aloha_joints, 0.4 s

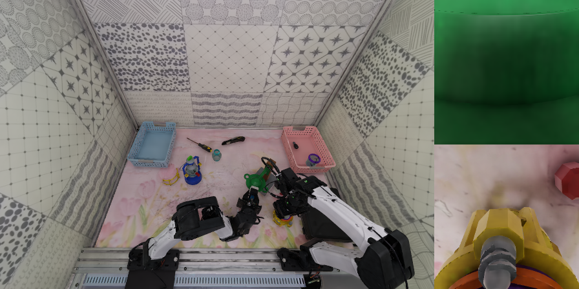R joints 24 69 48 -69 1 8, 162 -236 93, 0 -1 -100, 25 -97 1, 66. L joints -74 127 52 68 -53 -3, 264 -112 87, 93 -35 -9, -35 -94 -2, 23. Camera -112 59 886, 63 0 -77, 1 -100 1
[-1.290, 2.222, 0.916, 1.188, -0.919, -0.060, 0.24, 0.411, 1.203, 0.845, -1.203, 0.013, 0.147, 0.70]

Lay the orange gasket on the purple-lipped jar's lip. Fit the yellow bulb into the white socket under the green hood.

[-1.298, 2.194, 0.923, 1.133, -0.945, -0.070, 0.18, 0.412, 1.206, 0.846, -1.203, 0.013, 0.147, 0.86]
